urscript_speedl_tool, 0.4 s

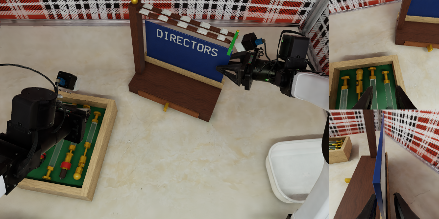R 181 621 478, -88 28 38, 40 0 92, 24. L -191 604 316, 23 65 72, 95 -1 -30, 30. Camera 755, 2 88 47, 100 -3 0

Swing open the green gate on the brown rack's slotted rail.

speedl(in_tool([-0.004, -0.004, -0.066, 0.01, 0.00, 0.01]), a=5) # right
rq_move(185) # right
speedl(in_tool([-0.009, 0.093, 0.066, -0.05, -0.07, 0.07]), a=5) # left
rq_move(168) # left
